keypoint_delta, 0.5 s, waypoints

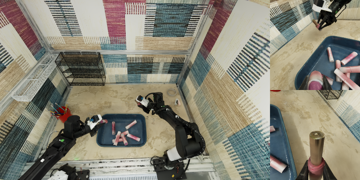R 51 751 513, -70 53 48, 42 -24 88, 24. L -193 692 339, 69 40 60, 55 25 -80, 24. Camera 911, 1 75 66, 100 -2 0

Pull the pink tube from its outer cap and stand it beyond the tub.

R487575637452413446422433408 L504498536429542539444561493
